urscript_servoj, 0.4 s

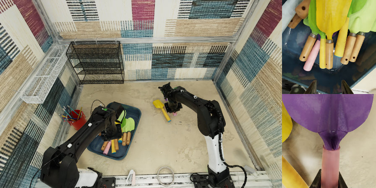R joints 24 125 101 -60 16 14, 423 -165 40, 18 -22 -96, 14 -96 24, 23. L joints -25 79 64 -75 0 -36, 202 213 123, -1 0 -100, 19 -98 0, 43. Camera -116 64 876, 64 -1 -77, -3 -100 -1
servoj([0.4267, 2.1851, 1.7550, -1.0423, 0.2824, 0.2401]) # right
rq_move(193) # right
servoj([-0.4351, 1.3720, 1.1087, -1.3035, -0.0019, -0.6219]) # left
rq_move(139) # left

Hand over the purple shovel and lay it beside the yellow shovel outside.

servoj([0.4274, 2.1973, 1.7240, -1.0535, 0.3213, 0.2386]) # right
rq_move(255) # right
servoj([-0.4351, 1.3720, 1.1087, -1.3111, -0.0026, -0.6228]) # left
rq_move(136) # left
